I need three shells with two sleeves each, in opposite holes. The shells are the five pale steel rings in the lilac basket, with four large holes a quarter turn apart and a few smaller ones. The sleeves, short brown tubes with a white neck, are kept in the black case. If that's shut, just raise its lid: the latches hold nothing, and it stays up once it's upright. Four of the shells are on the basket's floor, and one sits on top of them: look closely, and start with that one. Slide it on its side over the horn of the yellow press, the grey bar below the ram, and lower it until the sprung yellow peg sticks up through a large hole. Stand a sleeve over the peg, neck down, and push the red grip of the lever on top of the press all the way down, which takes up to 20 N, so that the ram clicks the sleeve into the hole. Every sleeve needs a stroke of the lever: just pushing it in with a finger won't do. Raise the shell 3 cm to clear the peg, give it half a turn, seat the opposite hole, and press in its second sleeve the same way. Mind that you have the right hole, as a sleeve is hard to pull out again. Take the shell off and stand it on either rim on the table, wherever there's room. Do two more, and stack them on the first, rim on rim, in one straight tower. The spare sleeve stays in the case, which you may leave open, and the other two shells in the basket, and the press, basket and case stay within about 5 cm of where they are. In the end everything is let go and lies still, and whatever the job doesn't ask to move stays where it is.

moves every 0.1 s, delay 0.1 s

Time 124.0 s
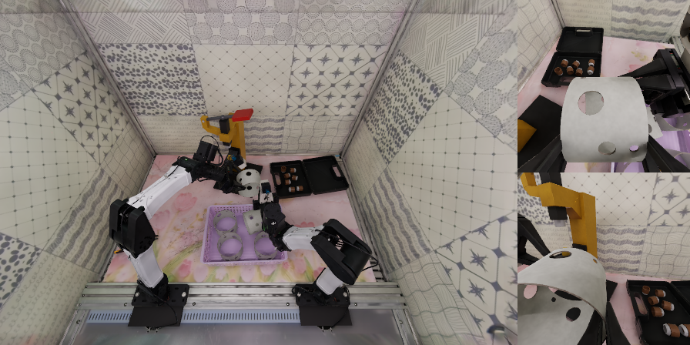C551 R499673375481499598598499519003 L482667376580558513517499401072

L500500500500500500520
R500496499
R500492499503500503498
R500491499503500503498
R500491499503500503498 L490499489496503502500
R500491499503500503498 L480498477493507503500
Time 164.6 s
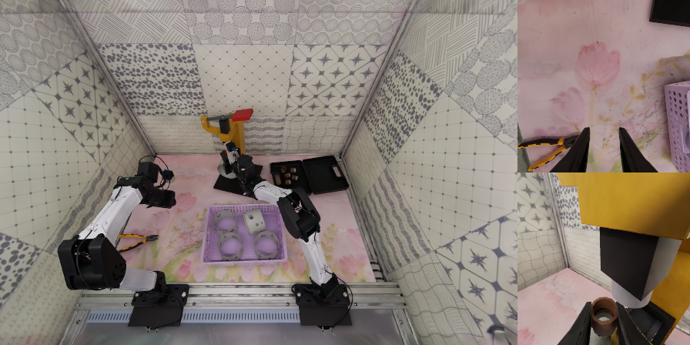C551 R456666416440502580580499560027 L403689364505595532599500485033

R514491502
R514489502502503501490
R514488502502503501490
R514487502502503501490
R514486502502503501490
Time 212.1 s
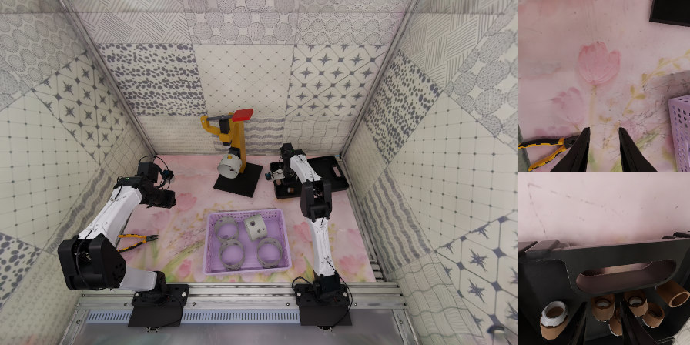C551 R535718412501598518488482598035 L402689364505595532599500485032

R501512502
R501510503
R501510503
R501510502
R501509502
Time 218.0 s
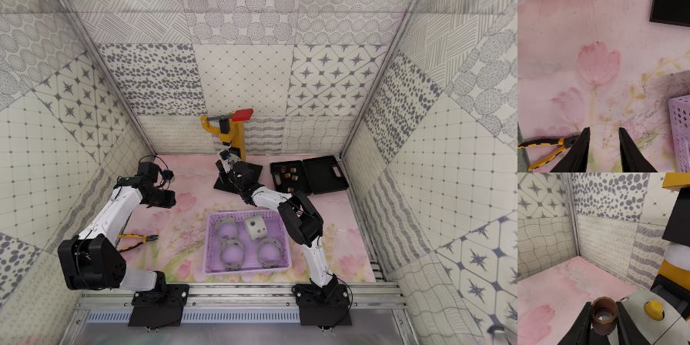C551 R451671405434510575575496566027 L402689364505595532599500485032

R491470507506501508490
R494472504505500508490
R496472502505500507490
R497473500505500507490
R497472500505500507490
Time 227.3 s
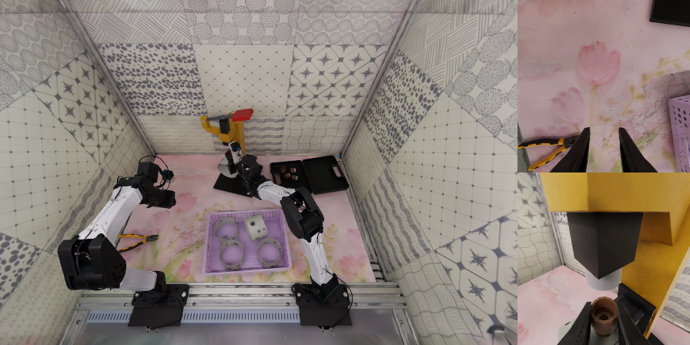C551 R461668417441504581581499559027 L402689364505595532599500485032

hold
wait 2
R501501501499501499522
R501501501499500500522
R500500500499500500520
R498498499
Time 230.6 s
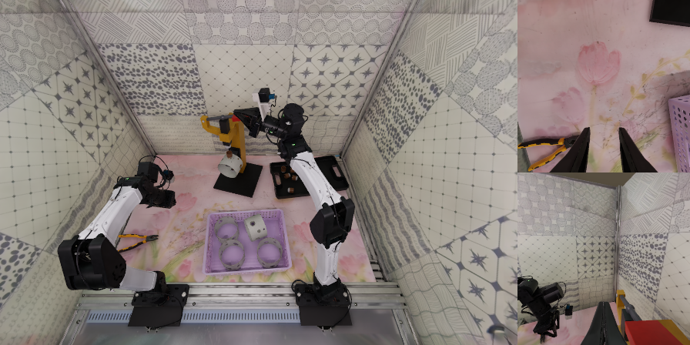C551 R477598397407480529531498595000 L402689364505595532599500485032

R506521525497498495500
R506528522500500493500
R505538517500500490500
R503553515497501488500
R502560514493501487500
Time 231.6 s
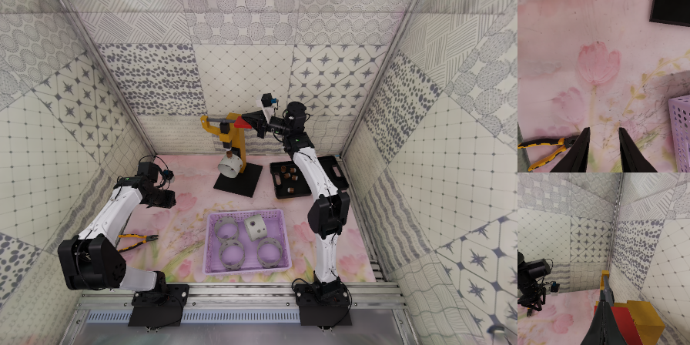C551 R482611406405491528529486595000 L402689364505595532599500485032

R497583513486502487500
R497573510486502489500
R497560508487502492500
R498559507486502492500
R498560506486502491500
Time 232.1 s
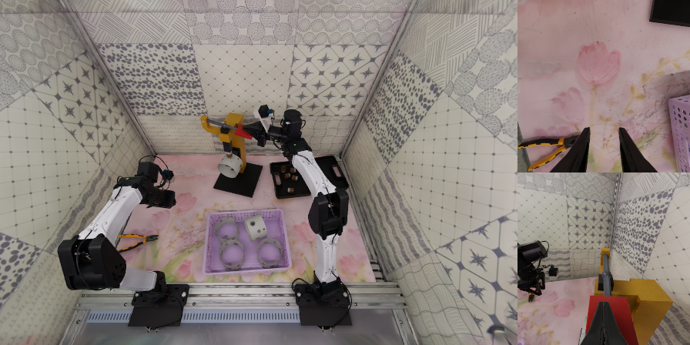C551 R482625408404500529529489595000 L402689364505595532599500485032

R499561505486502491500
R499561504485502491500
R499559503485501492500
R499557502484501492500
R499557502484502492500
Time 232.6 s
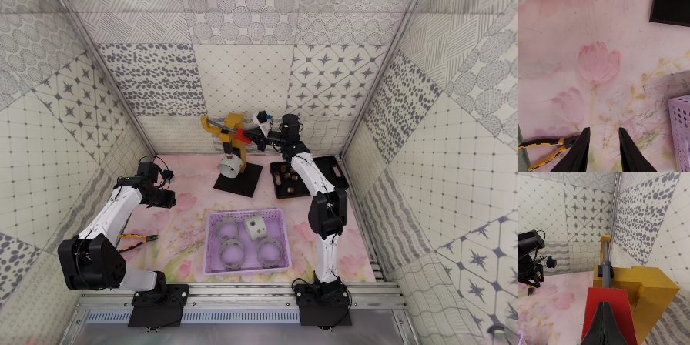C551 R481632409405504530529489595000 L402689364505595532599500485032

R499557502484502493500
R499558502484502493500
R499560502483501494500
R498563502482501493500
R498565502481501493500
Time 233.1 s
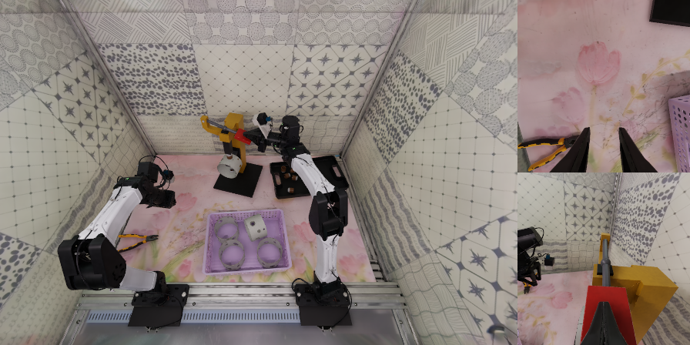C551 R482632409405503531530486594000 L402689364505595532599500485032

R498565502480501493500
R498565503479500493500
R497565503479500493500
R497565503478500493500
R497565503478500493500
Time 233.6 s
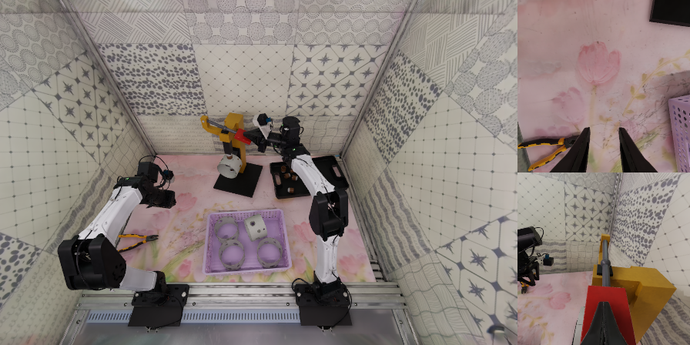C551 R482632409405502531530484594000 L402689364505595532599500485032

R497565503478500493500
R497565503478500493500
R497565503478500493500
R498566500472500491500
R499566496465500489500
R498540496468500492500
R498514495473500496500
R497488496484499504500
R497464495494499512500
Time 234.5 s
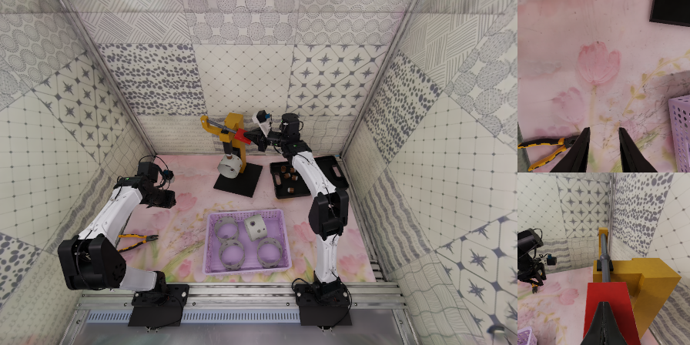C551 R482631408406510532532499595000 L402689364505595532599500485032

R497445492501500516500
R497429489505500517500
R493435475504501509500
R489445462503502501500
R486475453502504491540
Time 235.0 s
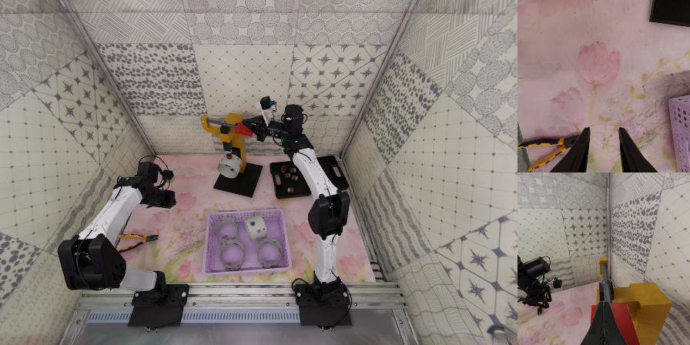C551 R480614406406497533533501594000 L402689364505595532599500485032

R488492448504507485540
R493504459509511481532
R497515474511514479507
R498525492512517478500
R499534502512518477500
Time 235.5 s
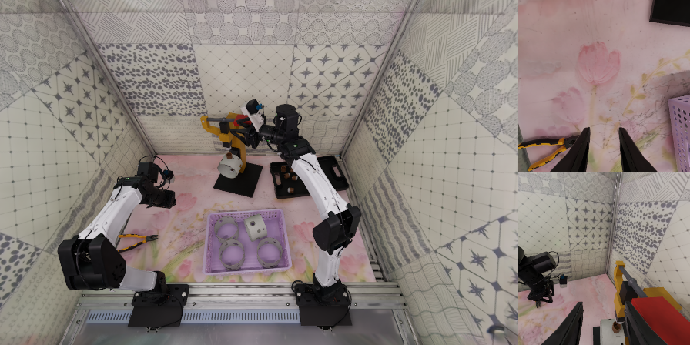C551 R475611392409509541539487591045 L402689364505595532599500485032

R499535504512519476500
R501529502513518476500
R503521499515518477500
R504517498516518478500
R505517498516518479500
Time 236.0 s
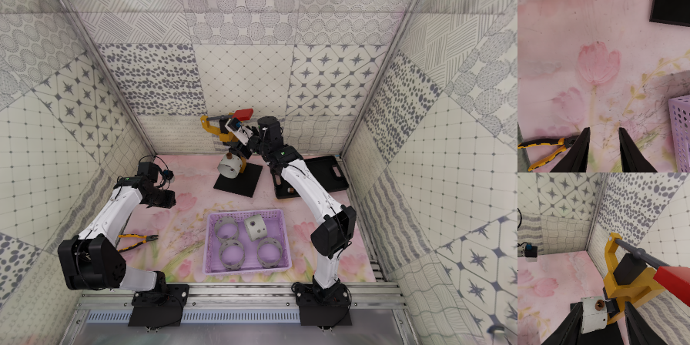C551 R471627395424527560549463579046 L402689364505595532599500485032

R504515499516518479500
R504513500517518480500
R504510501518518481500
R504510502518518481500
R503509502518518481500
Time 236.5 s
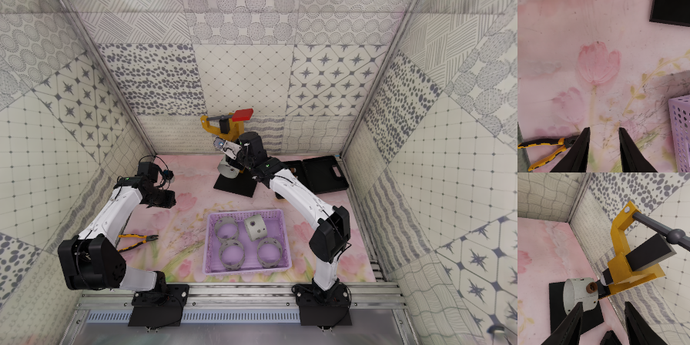C551 R468641394448537577546436562046 L402689364505595532599500485032

R502510503518518481500
R500516504517518481500
R498524505515518480500
R498529505514518479500
R498527504514518479500
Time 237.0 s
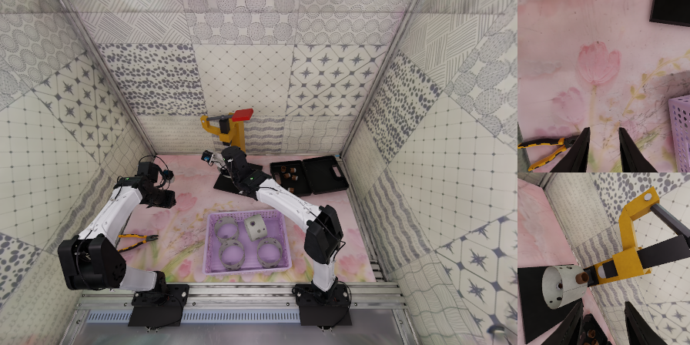C551 R466647394469532590538418543046 L402689364505595532599500485032

R498524503514518480500
R498521502515518481500
R498521501515518481500
R498522500515518480500
R498521499515518480500
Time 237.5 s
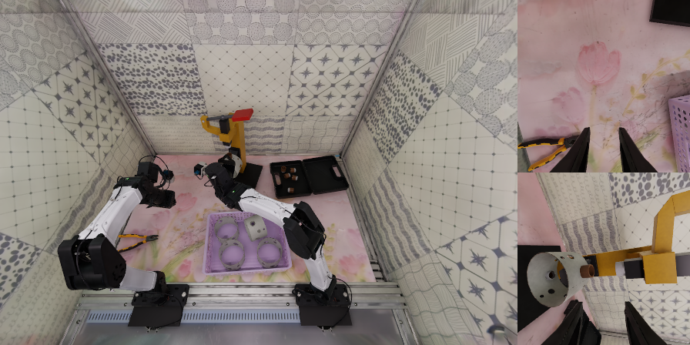C551 R462660396496521598517404522046 L402689364505595532599500485032

R499519498514518480500
R499515497514517481500
R500513499511514486500
R500509501508510492500
R500503503506507497500
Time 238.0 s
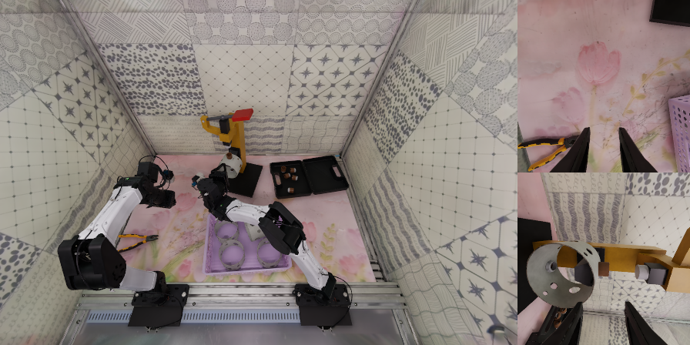C551 R459672396514509599494401510046 L402689364505595532599500485032

R499498503505505500500
R498498502504503501500
R499501502503503501500
R499505502
R498506502
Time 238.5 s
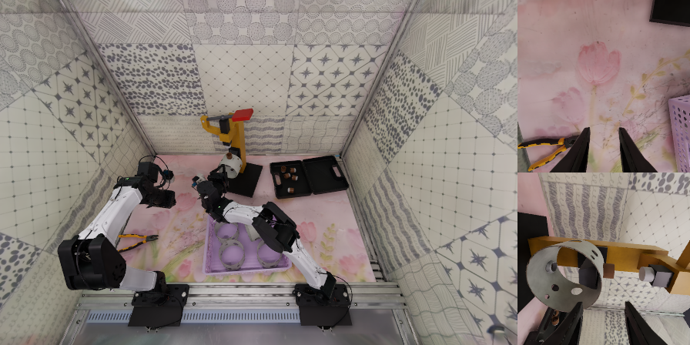C551 R458674398519505598491401506046 L402689364505595532599500485032

R498506502502502500500
R498506502
R499503501
hold
R501497500
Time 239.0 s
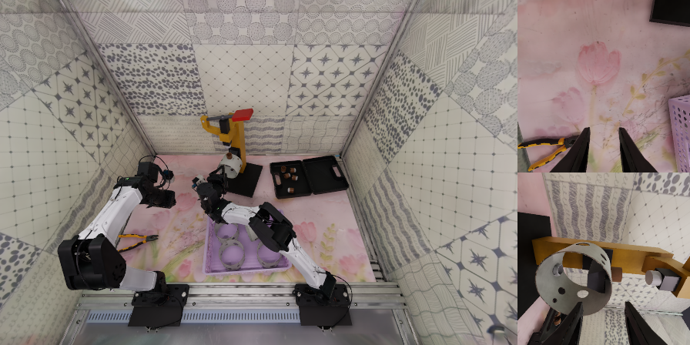C551 R457677399521504598490401506046 L402689364505595532599500485032

R501496500
R501497500
hold
hold
hold
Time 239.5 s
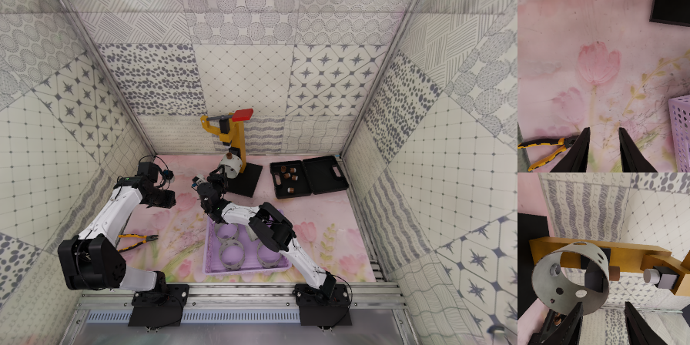C551 R458676399521503598491400505046 L402689364505595532599500485032

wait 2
R501500502
R502499503500502500500
R503499507501503500500
R503499511502504500500
R504501514502504500500
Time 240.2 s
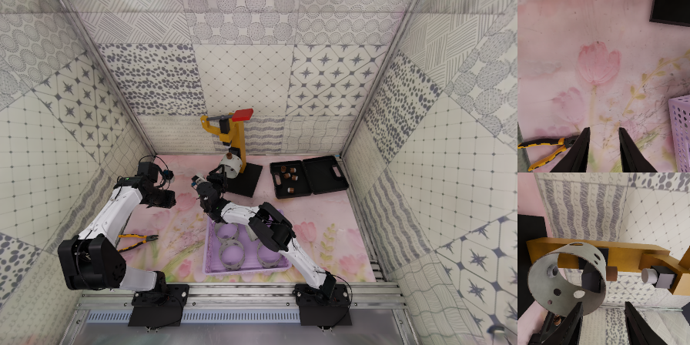C551 R457675399522502597493400503046 L402689364505595532599500485032

R506502516501505500500
R507501513501504500500
R505500511501503500500
R504500509501503500500
R503501510
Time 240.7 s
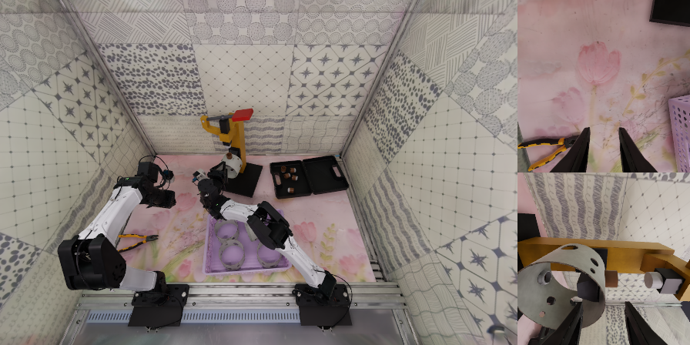C551 R458675404527500596494400501046 L402689364505595532599500485032

R504502511501503501500
R505502512501503501500
R504502510
R503502506
R502502503
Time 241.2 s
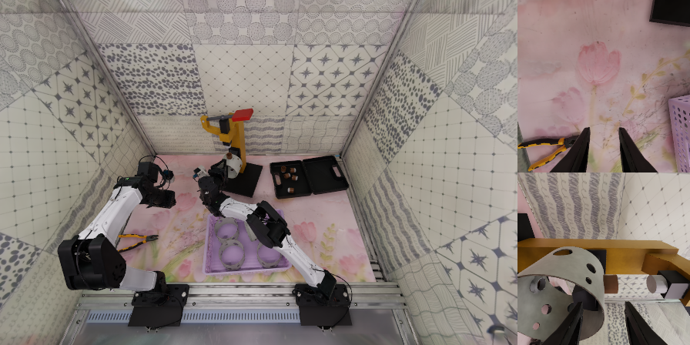C551 R459675407530499595496400500046 L402689364505595532599500485032

R501502502
R501502502
R501502502
R501502502
R501501501
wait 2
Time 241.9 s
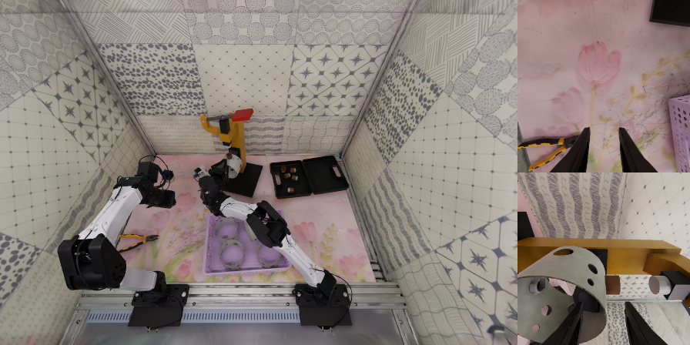C551 R459675407531499595495400500046 L402689364505595532599500485032

R500500500500500500460
R500500500500500500460
R500500500500500500475
hold
hold
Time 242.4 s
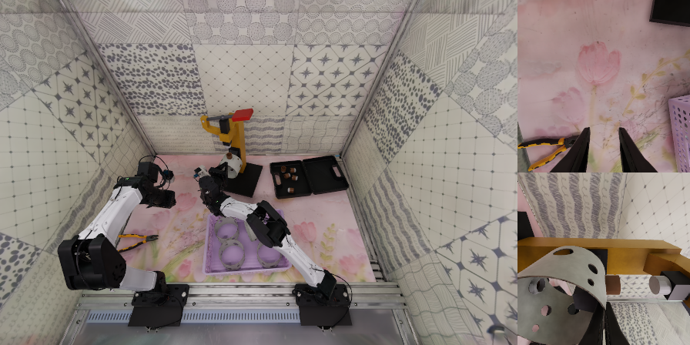C551 R459675407531499595495400500002 L402689364505595532599500485032

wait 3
R499498500499500498499
R499497500497500497499
R500478500499500498499
R500461500500500500499
R500462500
R500463500502499503499
R501469499503498504499
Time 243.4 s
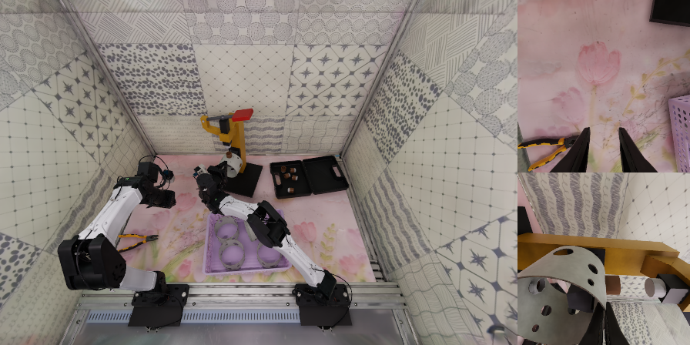C551 R459673408533500595492400503002 L402689364505595532599500485032

R501471499503497504499
R501470499504497505499
R501470499504497505499
R501470499504497505499
R501473499504498505499
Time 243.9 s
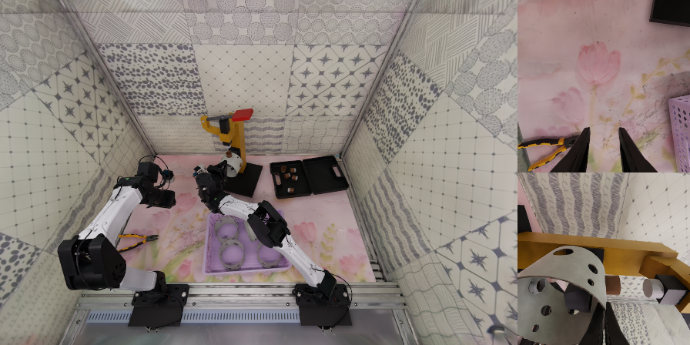C551 R459672408532500595491400504002 L402689364505595532599500485032

R501480499503499504499
R501490498502500503499
R501498499
hold
hold
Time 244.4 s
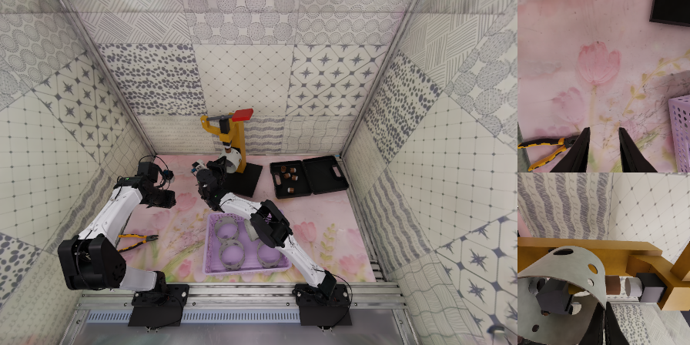C551 R459665408530499595494400501002 L402689364505595532599500485032

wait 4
R500502499
R500502499
R499502500
R499502500
R499503500
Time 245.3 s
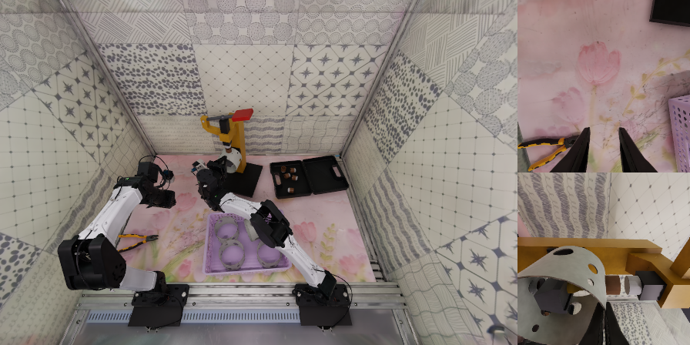C551 R460665408531499595496400500002 L402689364505595532599500485032

R499503500
R499502500
R499503500
R500500493500502501499
R502498486501504502499
R499499473501504502499
R493500460
R490499463
R491497460498499499499
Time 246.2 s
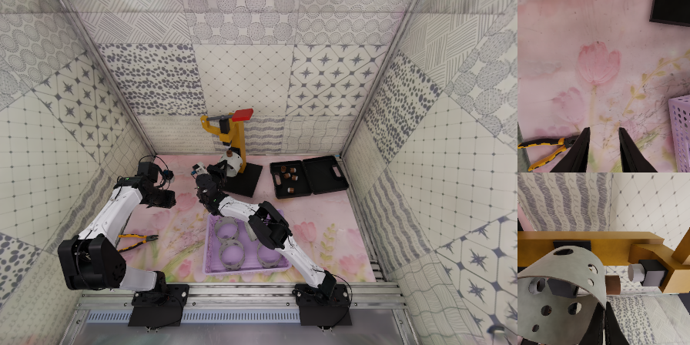C551 R459668402535499594497400500002 L402689364505595532599500485032

R496497461497499500499
R503496472497500500499
R512503474493499500499
R520513475488498498499
R526521474485498495499
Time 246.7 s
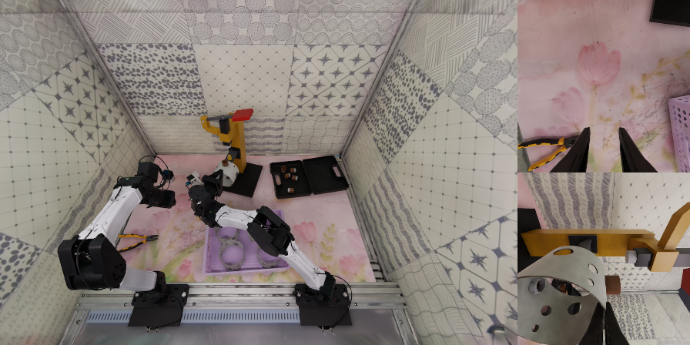C551 R458669389533502595498400503002 L402689364505595532599500485032

R532513474485498497499
R537508475486498499499
R543504474485499499499
R538502479488500498499
R541501480488501498499 L504500499500497500500
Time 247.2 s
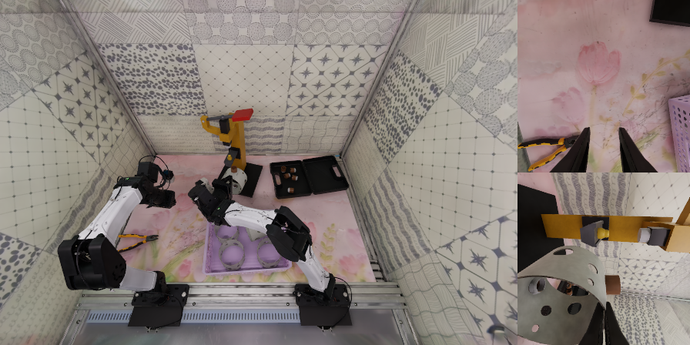C551 R468668382528517594502402518002 L402689364505595532599500485032

R545503479487502498499 L509500498500494500500
R551504478486502497499 L513501497500491500500
R543503483489502496499 L511501497500493500500
R546502484489502496499 L519501492500495500500
R546503483489502496499 L529501489501497500500
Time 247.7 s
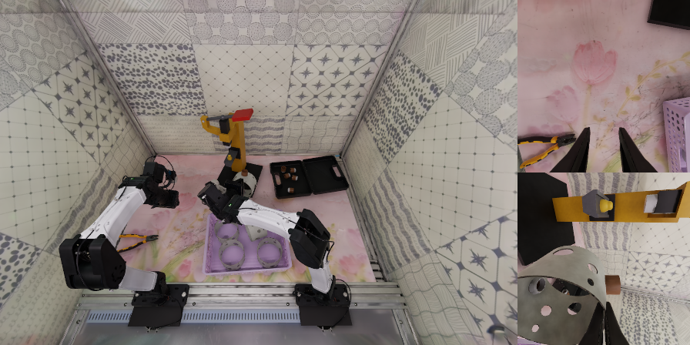C551 R480665375525530592508405529002 L406689363503595531599500490032

R550505480487502495499 L540501486
R542505484489502494499 L529501489
R542504484489502495499 L527501491502497499500
R544507482488501495499 L529501490501497500500
R550509479486501494499 L538501488502499500500
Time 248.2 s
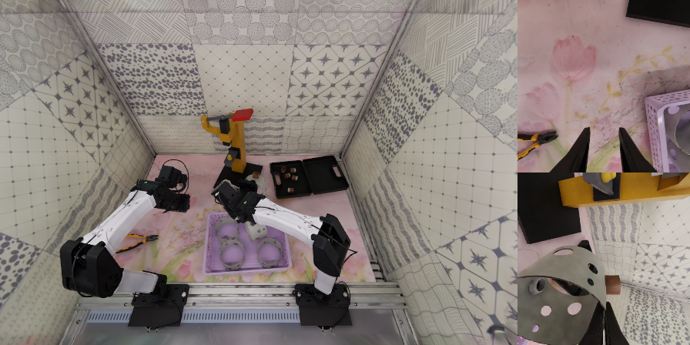C551 R493663371523541588512409540002 L419690359504595531599500488032

R542507483488501494499 L530500490
R540507484489501495499 L527501490501497500500
R540510484487500495499 L529502490501497500500
R545514481485499494499 L537502488501499500500
R539511484487500493499 L529502490
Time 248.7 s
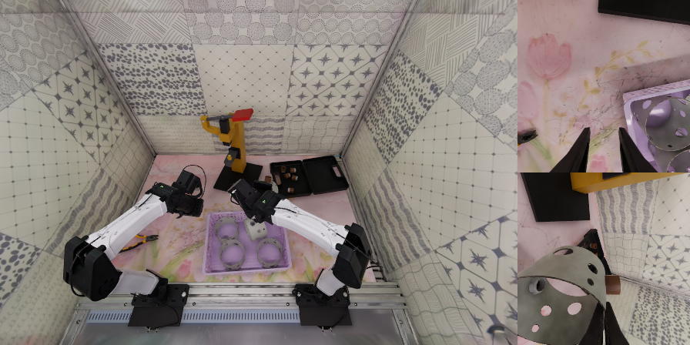C551 R506662366521552583515415550002 L434690354505595532599500484032

R537511484488499493499 L528503492501498500500
R536514484486498493499 L531504493501498501500
R541518483484497494499 L540504491501500501500
R535515485486497493499 L532501495
R533516485486497494499 L531498497502498500500
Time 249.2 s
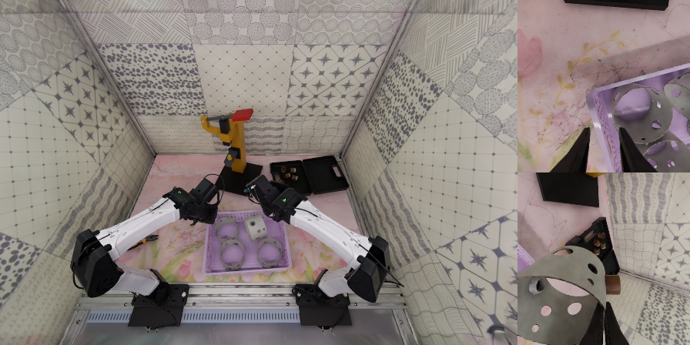C551 R520661362519562576519422559002 L450692347506595530598500479032

R531518485485496494499 L533498496502498500500
R536522485483496495499 L541499492502501500500
R531520486486496494499 L531501494
R528520485485494495499 L529505494501501501500
R526523486483492496499 L531508494501503501500
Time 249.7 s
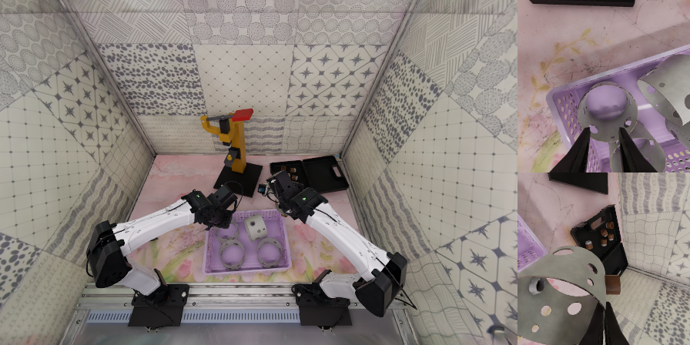C551 R529662360516569570520428566002 L461693344508595531597500476032

R530527486480491497499 L540511491501506501500
R526526486482492496499 L534510493501505500500
R528528486481492497499 L523505498
R532529488480493499499 L514501502
R539531489479495500499 L512499502503498500500
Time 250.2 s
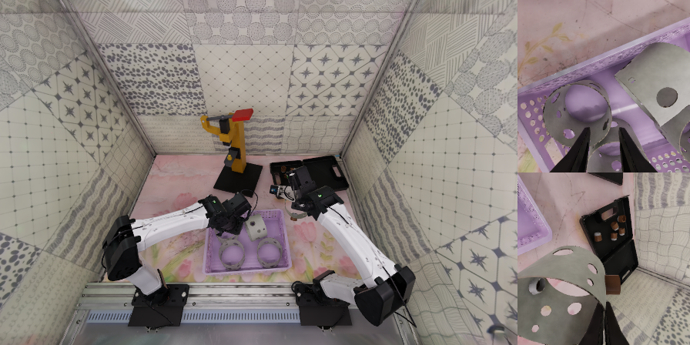C551 R540665359511578561520438576002 L472697340509595529595501469032

R541534490478496500499 L510500502
R535537492477495501499 L507500502
R532540494476495502499 L503500503
R519533493480494501499 L503499503
R517530494481494502499 L503499503
